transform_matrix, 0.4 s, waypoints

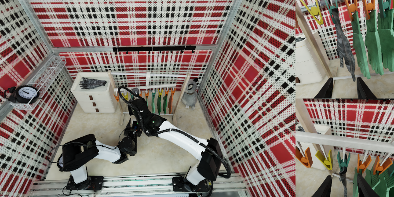R 358 19 336, 92 30 -25, 31 -95 0, 41. L 306 33 196, 100 2 6, 4 -97 -23, 36. Camera -122 -62 885, 67 1 -75, 1 -100 0
right matrix: 0.232 0.314 0.921 0.358 0.078 -0.950 0.304 0.019 0.970 0.001 -0.245 0.336; gripper: 0.041
left matrix: -0.056 0.038 0.998 0.306 -0.233 -0.972 0.024 0.033 0.971 -0.231 0.063 0.196; gripper: 0.036

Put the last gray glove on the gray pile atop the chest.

right matrix: 0.233 0.314 0.920 0.358 0.078 -0.949 0.304 0.019 0.969 0.001 -0.245 0.336; gripper: 0.042
left matrix: -0.079 0.132 0.988 0.313 -0.098 -0.987 0.124 0.002 0.992 -0.087 0.091 0.208
